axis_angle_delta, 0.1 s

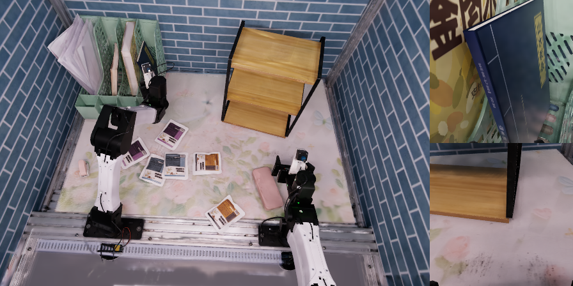R 255 -316 100, 94 -5 -34, -6 -100 -2, 89. L 597 264 118, 87 46 -20, 46 -89 -2, 37. Camera -164 -33 959, 48 0 -87, 4 -100 3

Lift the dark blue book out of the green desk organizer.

right position: 0.0 0.0 0.0
left position: 2.1 1.1 0.5; rotation: -0.08 -0.49 -0.87 0.8; gripper: 3.7
